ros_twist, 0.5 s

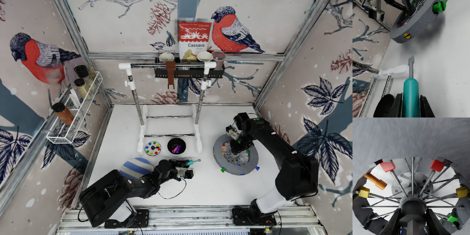R 296 -258 129, 1 0 -100, 42 -91 0, 32. L 233 14 106, 52 -79 -33, -71 -18 -68, 21. Camera -93 87 894, 63 -2 -77, -1 -100 1

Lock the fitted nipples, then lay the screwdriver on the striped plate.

right_twist: {linear: {x: 0.001, y: -0.005, z: -0.001}, angular: {x: 0.01, y: 0.00, z: -0.73}}
right_gripper: {position: 0.000}
left_twist: {linear: {x: 0.004, y: -0.018, z: -0.001}, angular: {x: -0.15, y: 0.70, z: 0.01}}
left_gripper: {position: 0.000}
